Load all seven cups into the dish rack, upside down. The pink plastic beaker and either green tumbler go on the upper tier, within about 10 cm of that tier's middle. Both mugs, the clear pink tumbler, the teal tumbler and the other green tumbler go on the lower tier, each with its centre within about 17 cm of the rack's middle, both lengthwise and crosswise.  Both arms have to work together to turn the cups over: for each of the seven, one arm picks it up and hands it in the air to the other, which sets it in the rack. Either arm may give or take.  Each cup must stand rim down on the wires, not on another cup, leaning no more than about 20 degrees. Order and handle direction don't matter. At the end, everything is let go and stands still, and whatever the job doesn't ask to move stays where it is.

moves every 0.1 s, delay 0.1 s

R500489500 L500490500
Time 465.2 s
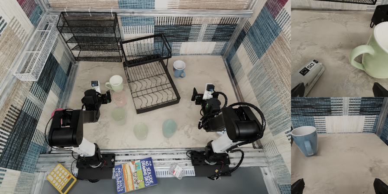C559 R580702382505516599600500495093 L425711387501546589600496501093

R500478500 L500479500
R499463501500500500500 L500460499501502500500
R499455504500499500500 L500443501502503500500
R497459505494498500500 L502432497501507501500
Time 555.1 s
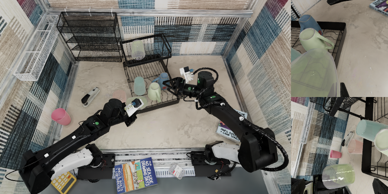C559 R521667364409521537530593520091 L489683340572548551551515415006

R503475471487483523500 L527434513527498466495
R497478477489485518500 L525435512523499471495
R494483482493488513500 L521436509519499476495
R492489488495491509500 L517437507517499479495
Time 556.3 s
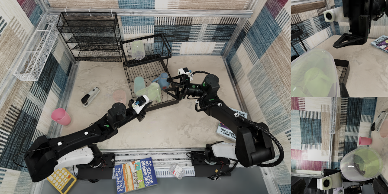C559 R519657358402497518498600504091 L502670345580513559556518419006

R497504492498497500500 L504457501509500488495
R497504493498497500500 L503459500509500488495
R497505493498497500500 L503460499508500489495
R497504493 L503461499508500489495
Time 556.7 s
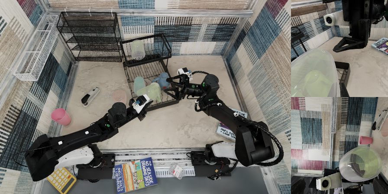C559 R519657358402497517498600504091 L502668345580511559557518420006

R498504494 L502464499508500490495
R499503496 L500472499506500492495
R500501498 L499483499504500495495
L499491499502500497495
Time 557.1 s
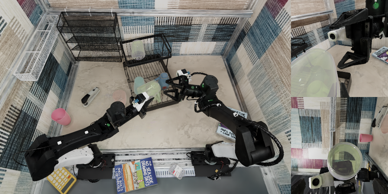C559 R518658356401497515498600502091 L503661345580502559558518421006

L499495499
L500498499
hold
hold
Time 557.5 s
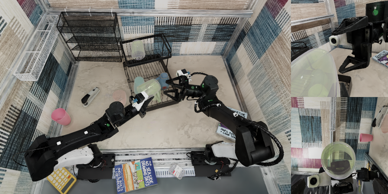C559 R518658356401497515497600502091 L503659345580499559559518421006

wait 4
R487499502501499499500
R475498504502498499500
R465497506502498499500
R463495513
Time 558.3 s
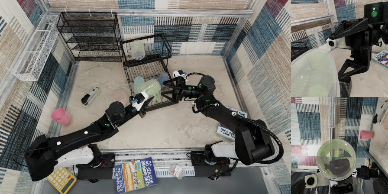C559 R513659354401498510498600502091 L503659345580499559559518421006

R469494514502503499500
R474494514502504500500 L500502500
R483495514502505500500
R488496513502505500500
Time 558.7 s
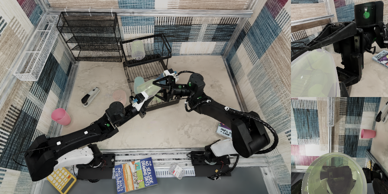C559 R503659355400498508498600502091 L503659345580499559559518421006

R493495512502504500500
R495494510502504500500
R497494509502503500460
R498496508502502500460
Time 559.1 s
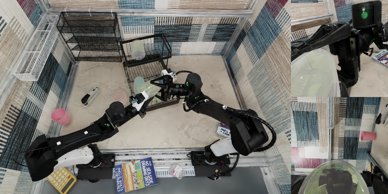C559 R501658357401498510498600502073 L503659345580500559559517421006

R498496507502502499460
R498496507501502500460
R499497507501502500460
R500498506 L500500500501501500531
